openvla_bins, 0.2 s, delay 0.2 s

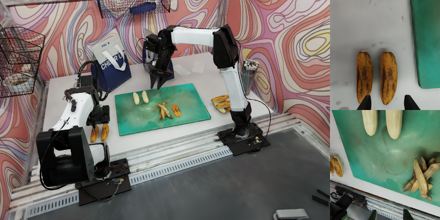R -45 -109 955, -30 87 39, 90 13 41, 30. L -270 49 863, -8 38 92, 99 -10 12, 39. Camera 709, -1 -74 -67

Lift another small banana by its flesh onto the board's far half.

128 128 128 128 128 128 85 128 128 128 128 128 128 109
